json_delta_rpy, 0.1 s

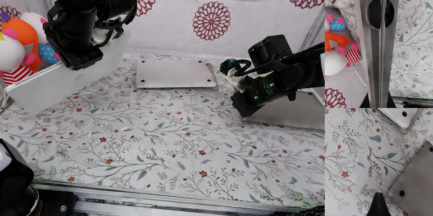R 308 -176 77, 57 16 -81, 60 -75 27, 0. L 243 251 212, 41 44 -80, -46 -66 -60, 15. Camera -149 22 431, 76 3 -65, 7 -100 4

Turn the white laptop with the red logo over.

{"right": {"position": {"x": -0.3, "y": -0.2, "z": 0.1}}, "left": {"rotation": {"roll": 0.0, "pitch": -0.1, "yaw": 0.0}, "grip": 0.00}}
